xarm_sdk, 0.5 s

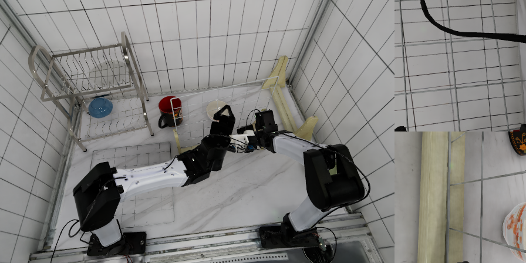R 372 -149 78, 43 58 -69, 77 18 62, 0. L 336 -92 280, 95 -30 -11, -8 9 -99, 86. Camera -100 0 864, 55 0 -83, -4 -100 -3
right.set_servo_cartesian([372.4, -149.0, 78.3, 138.2, -21.7, 121.3])
right.set_gripper_position(0)
left.set_servo_cartesian([336.0, -92.4, 280.3, -96.2, 3.4, -108.2])
left.set_gripper_position(790)

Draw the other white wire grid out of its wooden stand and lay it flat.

right.set_servo_cartesian([372.7, -149.0, 78.5, 138.2, -21.7, 121.3])
left.set_servo_cartesian([345.4, -103.5, 307.6, -90.2, 0.5, -106.6])
left.set_gripper_position(799)
